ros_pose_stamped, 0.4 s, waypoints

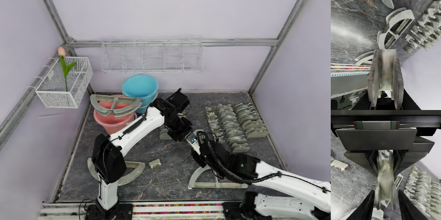R 222 -79 202, 75 32 -57, 59 -72 37, 46. L 260 -48 200, -9 -53 -84, 60 -70 38, 32. Camera -122 62 864, 64 -1 -77, -1 -100 0
right_pose: {position: {x: 0.2223, y: -0.0792, z: 0.2020}, orientation: {x: 0.802, y: 0.377, z: 0.463, w: 0.015}}
right_gripper: {position: 0.0459}
left_pose: {position: {x: 0.2597, y: -0.0480, z: 0.1999}, orientation: {x: 0.914, y: 0.295, z: -0.128, w: 0.249}}
left_gripper: {position: 0.0321}

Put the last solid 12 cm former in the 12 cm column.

right_pose: {position: {x: 0.2239, y: -0.0772, z: 0.1996}, orientation: {x: 0.803, y: 0.380, z: 0.459, w: 0.019}}
right_gripper: {position: 0.0456}
left_pose: {position: {x: 0.2594, y: -0.0481, z: 0.1997}, orientation: {x: 0.914, y: 0.295, z: -0.128, w: 0.249}}
left_gripper: {position: 0.0000}
